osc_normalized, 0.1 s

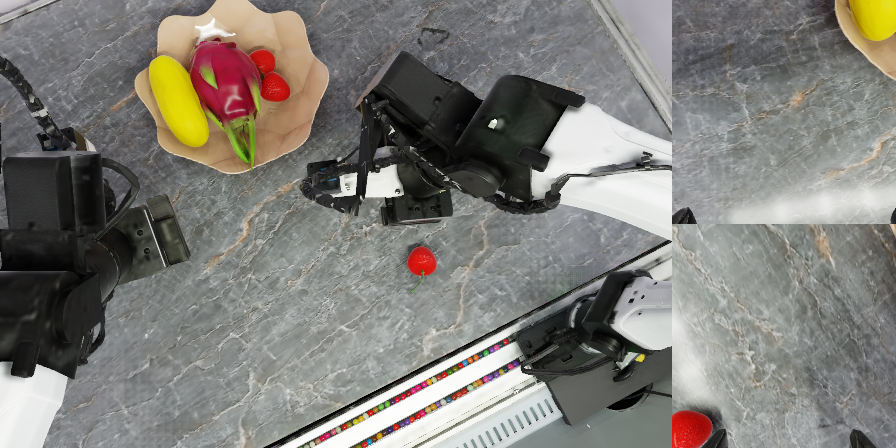R 265 -125 119, 18 26 -95, 94 -33 9, 58. L 334 158 161, 38 -6 -92, -16 -99 0, 93. Camera 145 4 747, 17 -9 -98, -45 -89 1

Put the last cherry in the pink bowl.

[-0.094, -0.018, -0.017, -0.018, 0.012, 0.051, -0.30, 0.000, 0.000, 0.000, 0.000, 0.000, 0.000, -1.00]
